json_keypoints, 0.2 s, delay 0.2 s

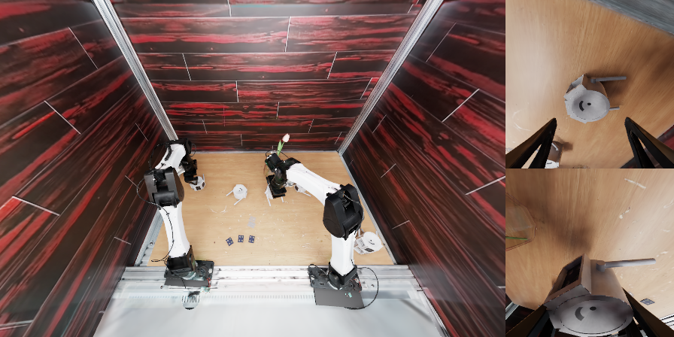R 356 -51 99, 12 16 -98, -93 -32 -16, 72. L 436 392 84, 0 -1 -100, 94 33 0, 93. Camera -58 26 795, 63 4 -78, 5 -100 -1
{"right": {"points": [342.2, -70.0, 216.6, 399.1, -36.4, 106.4, 313.4, -65.6, 91.5]}, "left": {"points": [435.4, 392.8, 203.6, 489.0, 410.8, 83.5, 382.1, 373.4, 83.6]}}

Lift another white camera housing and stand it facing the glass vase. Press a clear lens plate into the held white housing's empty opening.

{"right": {"points": [342.9, -79.5, 183.3, 369.8, -67.3, 64.3, 320.6, -80.2, 62.7]}, "left": {"points": [433.6, 393.2, 204.5, 486.3, 410.9, 83.9, 378.7, 373.2, 85.2]}}
